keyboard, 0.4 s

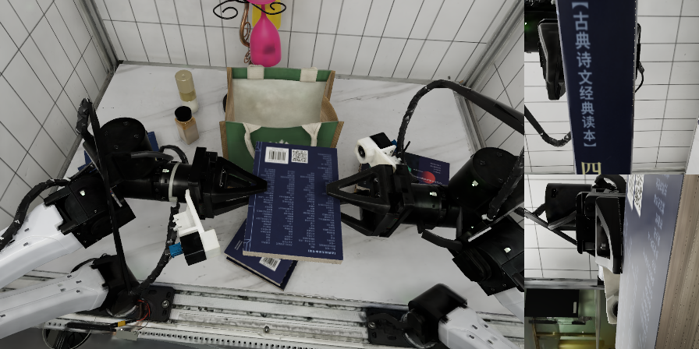R 100 408 227, -100 -1 8, -1 100 1, 44. L -5 419 246, 100 4 -8, -4 100 -3, 14. Camera 742, 0 84 55, 100 -1 0

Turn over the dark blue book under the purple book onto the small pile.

R> d25 f1 w16 i6 e6 l2 x6 L> a38 r13 w57 k24 q19 l7 x14
